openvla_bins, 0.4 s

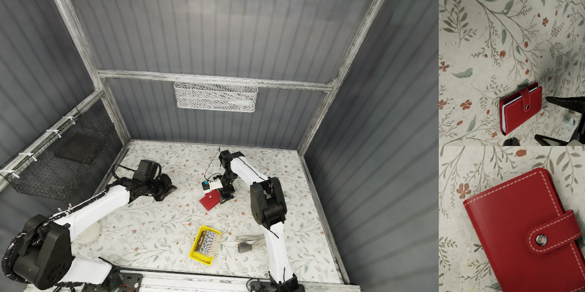R -1 243 874, -35 78 52, -33 -63 71, 80. L -208 193 806, 47 24 85, 58 -81 -10, 0. Camera 843, 3 -70 -71

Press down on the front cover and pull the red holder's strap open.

128 132 121 129 164 175 177 150 144 125 135 133 122 0
